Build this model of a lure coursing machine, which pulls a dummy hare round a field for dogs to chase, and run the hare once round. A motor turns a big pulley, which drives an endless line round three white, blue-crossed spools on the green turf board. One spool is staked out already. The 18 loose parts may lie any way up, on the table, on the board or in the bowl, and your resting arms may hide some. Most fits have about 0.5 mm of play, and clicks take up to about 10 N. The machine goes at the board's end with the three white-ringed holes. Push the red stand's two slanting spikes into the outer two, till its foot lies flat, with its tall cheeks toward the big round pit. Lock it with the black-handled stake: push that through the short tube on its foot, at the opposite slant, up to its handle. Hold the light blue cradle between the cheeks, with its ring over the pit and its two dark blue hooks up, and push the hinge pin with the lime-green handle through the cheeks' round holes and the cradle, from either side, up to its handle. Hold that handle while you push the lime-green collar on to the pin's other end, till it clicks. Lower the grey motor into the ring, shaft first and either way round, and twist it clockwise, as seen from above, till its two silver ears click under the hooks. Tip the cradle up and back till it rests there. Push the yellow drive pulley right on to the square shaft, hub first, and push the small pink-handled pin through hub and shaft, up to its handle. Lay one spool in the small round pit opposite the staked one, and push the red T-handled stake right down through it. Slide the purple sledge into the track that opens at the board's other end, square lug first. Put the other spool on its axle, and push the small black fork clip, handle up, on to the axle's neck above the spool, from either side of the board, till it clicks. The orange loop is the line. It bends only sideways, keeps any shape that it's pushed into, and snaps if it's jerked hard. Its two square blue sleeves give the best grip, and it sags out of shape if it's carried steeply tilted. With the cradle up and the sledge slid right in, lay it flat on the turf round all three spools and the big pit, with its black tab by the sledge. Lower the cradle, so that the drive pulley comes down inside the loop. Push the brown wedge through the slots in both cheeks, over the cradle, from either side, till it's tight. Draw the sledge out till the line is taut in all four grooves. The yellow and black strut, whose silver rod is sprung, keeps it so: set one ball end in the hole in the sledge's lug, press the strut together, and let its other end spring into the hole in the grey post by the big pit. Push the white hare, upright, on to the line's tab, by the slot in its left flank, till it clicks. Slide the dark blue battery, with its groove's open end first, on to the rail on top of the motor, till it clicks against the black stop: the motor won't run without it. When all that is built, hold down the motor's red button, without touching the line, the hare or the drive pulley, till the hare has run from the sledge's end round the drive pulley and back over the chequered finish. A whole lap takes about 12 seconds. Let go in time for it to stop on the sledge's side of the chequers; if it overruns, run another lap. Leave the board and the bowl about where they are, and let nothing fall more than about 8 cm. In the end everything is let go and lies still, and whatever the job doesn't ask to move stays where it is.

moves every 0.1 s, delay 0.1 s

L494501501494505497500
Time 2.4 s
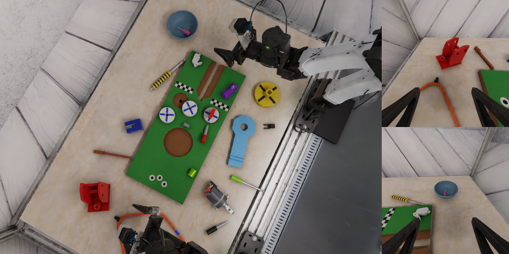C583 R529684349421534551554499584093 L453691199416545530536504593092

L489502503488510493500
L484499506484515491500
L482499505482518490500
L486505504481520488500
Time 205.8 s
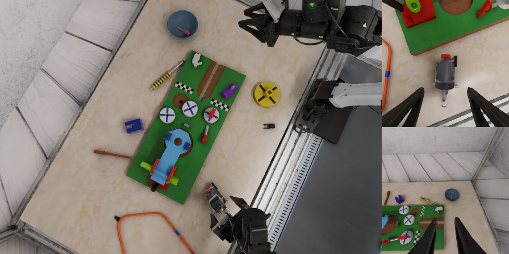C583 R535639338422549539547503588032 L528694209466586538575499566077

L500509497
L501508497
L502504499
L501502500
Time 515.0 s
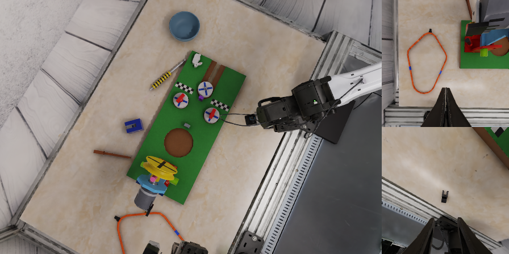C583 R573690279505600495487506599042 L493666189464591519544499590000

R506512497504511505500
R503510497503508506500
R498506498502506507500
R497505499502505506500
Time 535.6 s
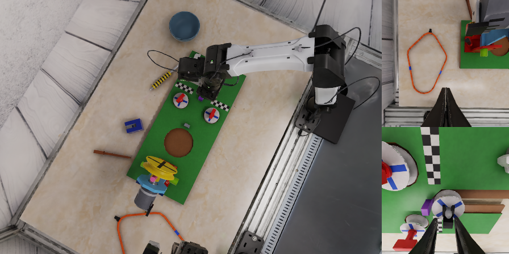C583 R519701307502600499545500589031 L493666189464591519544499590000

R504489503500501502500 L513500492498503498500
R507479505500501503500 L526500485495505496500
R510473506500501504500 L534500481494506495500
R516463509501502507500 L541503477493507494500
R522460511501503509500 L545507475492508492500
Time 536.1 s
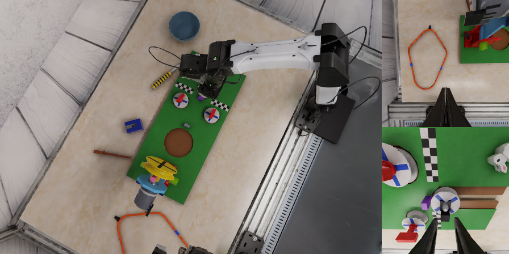C583 R520696308500600499546501589031 L498664186465592518547500588000

R527463511502503508500 L545509475491509492500
R532469513502504509500 L539514478490511492514
R534474514502504509500 L533519480490512491509
R536478514502504509500 L528522482490512491506
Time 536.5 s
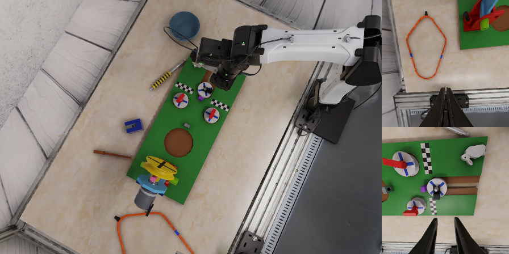C583 R528684312490599501549504587031 L509666180470594516554503584007

R533478515503504510500 L514525488490513490509
R534479515504503511500 L502527493490513490511
R533481515504503511500 L493529497491513490506
R532483515505504511500 L482530503492512491512
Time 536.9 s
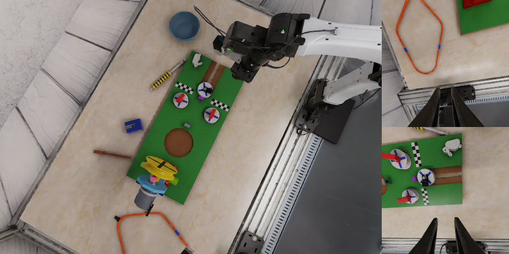C583 R541677316481598504554507584031 L513673177480598509564506577019

R530484515505504511500 L473529507494511493512
R530485514505504511500 L466528510495510494507
R518491510504502508500 L474519507497507497500
R514493508504501507500 L474520507498506498500
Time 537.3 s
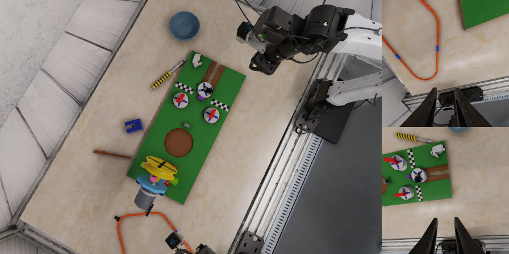C583 R551671321473596510558508581031 L507681178491600503571504570031

R513496506503501505500 L473518507499505499500
R515496506503501505500 L472522507498505497500
R511495505503501505500 L477517506499504498500
R509497503503500505500 L479512505500503500500
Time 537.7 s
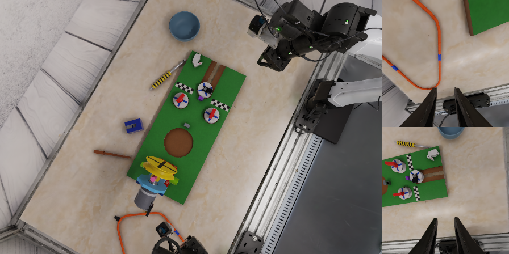C583 R557667323467593515560509579031 L499690181498600500575502566031

R509500503502501504500 L482509504
R509501503502501503500 L484510504500502500500
R506499503501501504500 L487510503
R504500502501500503500 L490508502500501499500
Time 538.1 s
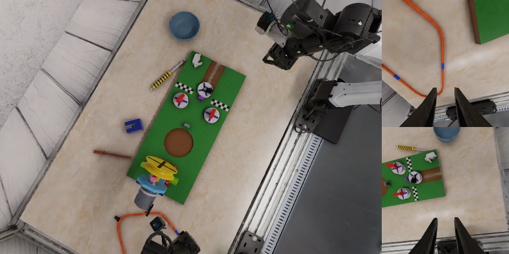C583 R560666325464592518561509579031 L494694183498600500576502565031

R502502501 L492506501
R500504499 L494506500500501498500
R499504498 L494507500
R499504498 L495508500
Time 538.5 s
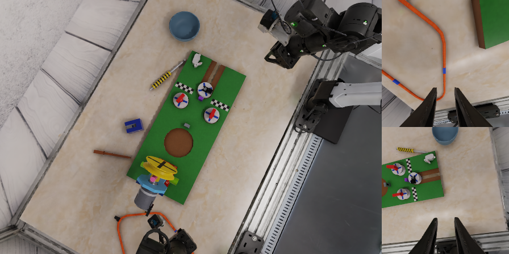C583 R561665325464591519562509578031 L492697183499600500577501564031

R499503499 L496507501500500498500
R498502499 L498504500
R497500500 L499502499
R497499501
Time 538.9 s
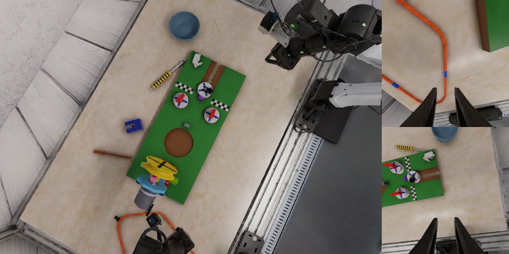C583 R562666325464592518561508578031 L491699183499600499577501564031

R497499501
R498499500
hold
hold
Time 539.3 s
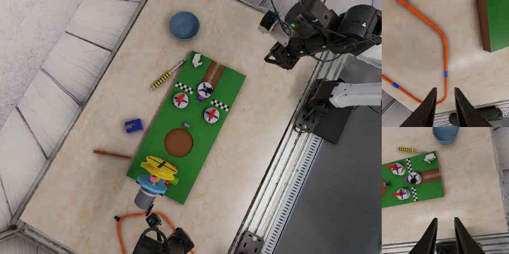C583 R561666325463591519561509579031 L491699183499600499577501564031

hold
L502500500
L503500500
L502500500
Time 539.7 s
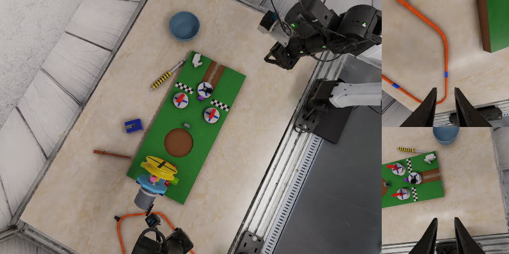C583 R561666325463591519561509579031 L491699183500600499577500564031

hold
hold
hold
hold
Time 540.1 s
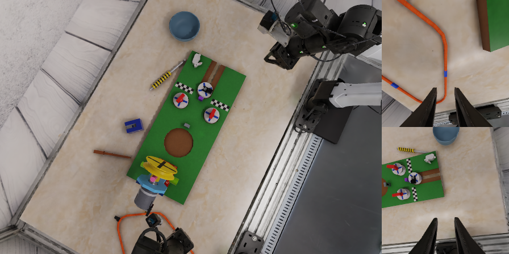C583 R561666325463591519561509579031 L491699183501600499577500564031

L498510501
L496518502500500501500
L495520503
L499522501
L500519500
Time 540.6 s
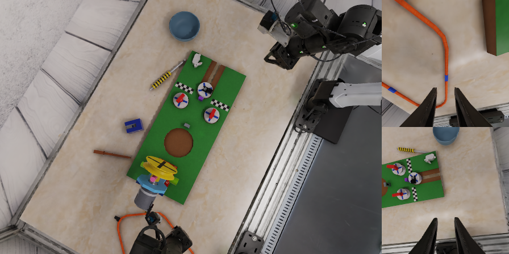C583 R561666325463591519561509579031 L490703184501600499577500564031

L501518500
L501516500
L502515500
L503514499500499500500
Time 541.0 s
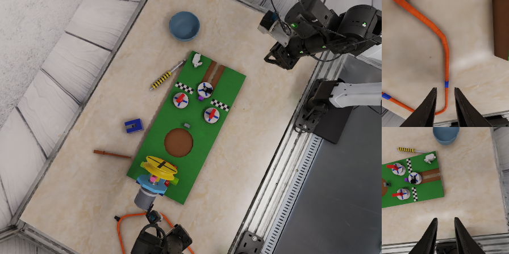C583 R561666325463591519561509579031 L490707184501600499577500564031

L504514499
L504514499500500499500
L504511499
L503508499
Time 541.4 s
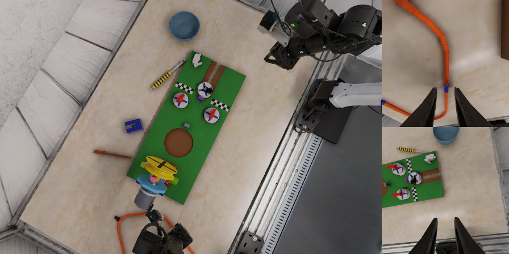C583 R561666325463591519561509579031 L490710184501600499577500564031

L503506499
L504505499
L505505498
L505505498
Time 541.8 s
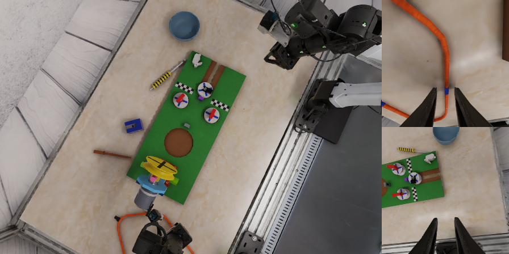C583 R561666325463591519561509579031 L490710184501600500577500564031

L504504499
L501502500
hold
hold
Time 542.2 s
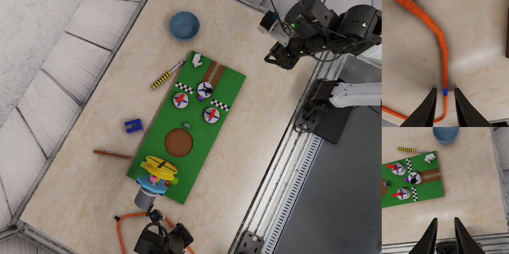C583 R561666325463591519561509579031 L491711183501600499577499564031

L500500500500500500469
L501500500499500500469
L501500500499500500488
L501500500499500500495
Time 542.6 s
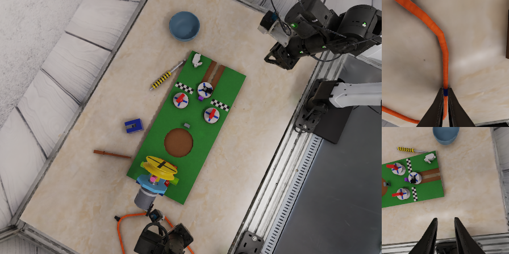C583 R561666325463591519561509579031 L491711183501600500577499564007

L500500499500499500495
L500500499500499500495
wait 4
L505489498499502498495
L510479496498504497495
L513465495498508497495
